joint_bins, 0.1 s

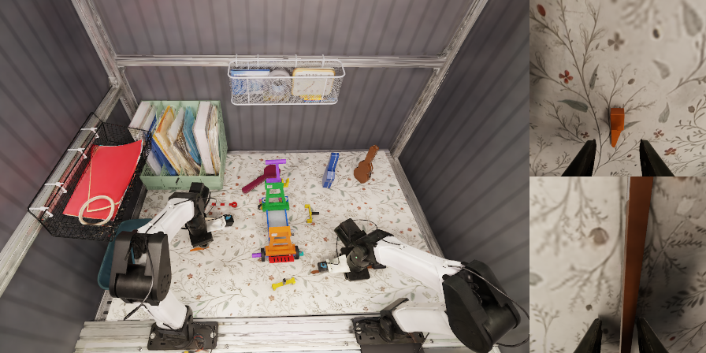R joints 26 77 35 -46 2 -68, 177 -224 20, 6 -1 -100, 99 8 6, 30. L joints -5 95 62 -57 -1 65, 281 274 59, 0 0 -100, -94 -33 0, 37. Camera -107 67 894, 63 -1 -78, -2 -100 0

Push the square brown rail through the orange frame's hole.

127 127 128 128 127 127 85 128 128 128 128 128 128 109
